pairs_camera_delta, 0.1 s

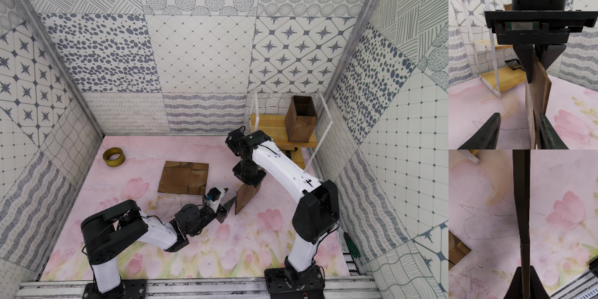R 92 126 820, 7 58 81, 74 51 -43, 4. L 20 167 804, 73 -51 46, 69 57 -45, 44. Camera 888, 2 -65 -76

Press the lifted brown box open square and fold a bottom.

R: position x=-6 y=+10 z=-4 rotation rx=-2.0 ry=-2.5 rz=+0.8 grip=-4 | L: position x=+19 y=+12 z=-9 rotation rx=-0.4 ry=-1.2 rz=-1.5 grip=+1
